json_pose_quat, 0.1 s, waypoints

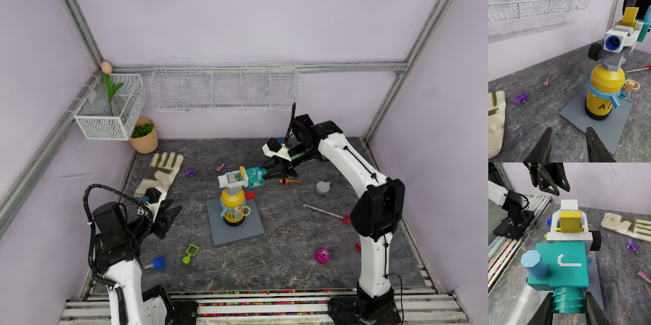R 351 -10 262, -22 86 -46, 97 24 -2, 33. L 255 269 230, 75 -59 -30, -62 -78 -2, 31. Camera -110 67 878, 63 -2 -77, -2 -100 0
{"right": {"position": [0.351, -0.010, 0.262], "rotation": [0.414, -0.529, -0.671, -0.313], "gripper": 0.033}, "left": {"position": [0.255, 0.269, 0.230], "rotation": [0.185, 0.760, -0.271, 0.561], "gripper": 0.031}}

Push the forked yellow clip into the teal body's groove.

{"right": {"position": [0.350, -0.012, 0.261], "rotation": [0.398, -0.528, -0.678, -0.321], "gripper": 0.000}, "left": {"position": [0.255, 0.269, 0.229], "rotation": [0.189, 0.760, -0.272, 0.559], "gripper": 0.032}}
